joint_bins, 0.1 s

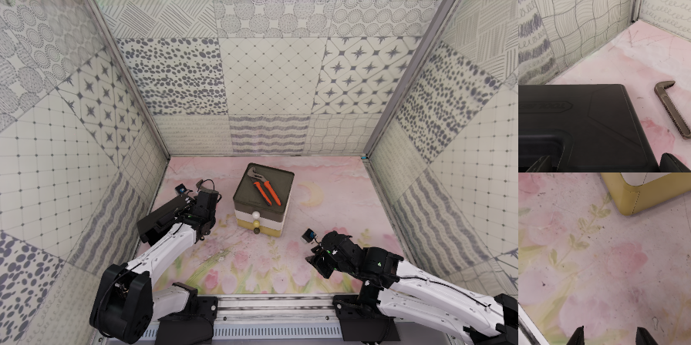R joints 57 44 35 -44 5 7, 135 -125 133, 39 44 -81, 74 -67 -1, 36. L joints -18 71 41 -17 -52 -40, 325 338 168, 63 61 -48, 69 -73 -1, 75. Camera -101 57 878, 64 0 -77, -1 -100 0

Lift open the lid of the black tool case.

128 128 128 128 128 128 101 140 138 150 109 144 130 198
